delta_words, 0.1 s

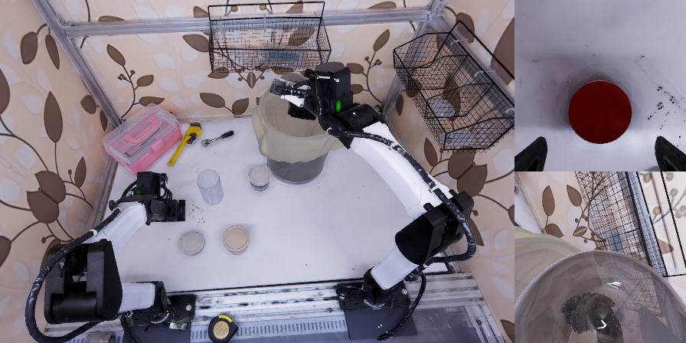R 102 497 605, -32 35 88, 36 -81 46, 73. L -309 824 396, -2 93 37, 100 0 5, 92. Camera 871, -2 83 56, 100 2 0

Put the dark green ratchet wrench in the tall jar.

R right 1 up 11 near 2 cw 1 tipleft 5 close 41 L right 4 up 38 away 16 cw 5 tipright 4 close 5
